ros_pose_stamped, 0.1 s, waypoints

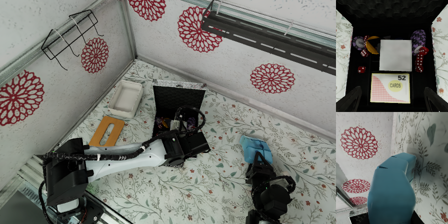R 475 -211 80, 92 31 -23, -23 -4 -97, 34. L 389 96 98, 54 26 -80, 38 -92 -5, 92. Camera 154 -3 764, 42 24 -87, 49 -87 -1
right_pose: {position: {x: 0.4749, y: -0.2110, z: 0.0800}, orientation: {x: -0.630, y: 0.469, z: -0.352, w: 0.509}}
right_gripper: {position: 0.0341}
left_pose: {position: {x: 0.3887, y: 0.0964, z: 0.0980}, orientation: {x: -0.931, y: -0.178, z: -0.308, w: 0.083}}
left_gripper: {position: 0.0923}

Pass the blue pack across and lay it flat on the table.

right_pose: {position: {x: 0.4545, y: -0.2116, z: 0.0830}, orientation: {x: -0.622, y: 0.438, z: -0.370, w: 0.533}}
right_gripper: {position: 0.0222}
left_pose: {position: {x: 0.3993, y: 0.0967, z: 0.0999}, orientation: {x: -0.922, y: -0.186, z: -0.331, w: 0.074}}
left_gripper: {position: 0.0926}
